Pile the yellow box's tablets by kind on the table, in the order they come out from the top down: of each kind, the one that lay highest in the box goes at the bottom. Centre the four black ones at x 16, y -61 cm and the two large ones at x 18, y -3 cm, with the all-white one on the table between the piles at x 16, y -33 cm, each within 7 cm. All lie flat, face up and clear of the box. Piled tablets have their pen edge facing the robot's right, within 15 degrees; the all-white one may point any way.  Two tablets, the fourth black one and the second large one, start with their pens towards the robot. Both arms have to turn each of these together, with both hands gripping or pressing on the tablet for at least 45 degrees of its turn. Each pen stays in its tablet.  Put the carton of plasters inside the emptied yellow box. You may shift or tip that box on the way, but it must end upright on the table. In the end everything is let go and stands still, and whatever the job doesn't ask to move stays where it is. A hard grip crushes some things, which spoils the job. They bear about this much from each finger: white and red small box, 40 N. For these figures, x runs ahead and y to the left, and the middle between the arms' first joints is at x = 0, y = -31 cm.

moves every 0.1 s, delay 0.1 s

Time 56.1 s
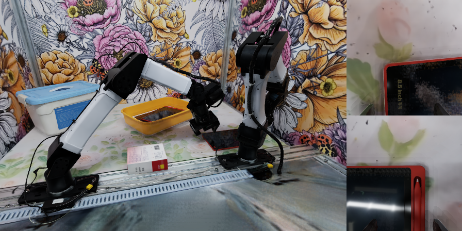C523 R586598436472590533595521525059 L538600425530590533590463520060

R465436518498497497500 L465427513500493505500
R454448522496498498500 L451429517500490506500
R445471527494499498500 L432450521497487510500
R447485533494502496500 L422470523495484513500
R449494542496503494500 L419486523494483514500
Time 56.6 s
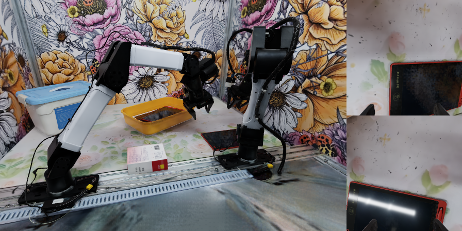C523 R567578447469591528589518542059 L528578430525590534589465527060

R452494551500504493500 L419492522494483513500
R453492557504504493500 L420493521495484513500
R452489561506503493500 L419494519495484513500
R450489561507502493500 L420495519495484513500
R449489561507500494500 L420497518495484513500
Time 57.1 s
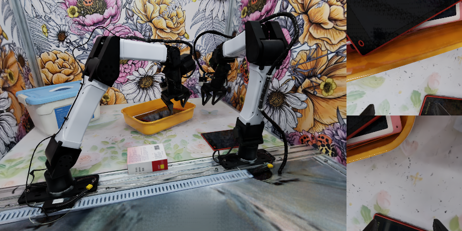C523 R541579463473595517585515550059 L503576441509595530585477547060

R448489559507499494500 L420496517495484513500
R448489558506498494500 L421496516494485513500
R448490555505498494500 L421494515494485514500
R449491552503497493500 L422493515494486514500
R461493541502498493500 L433493513495488512500
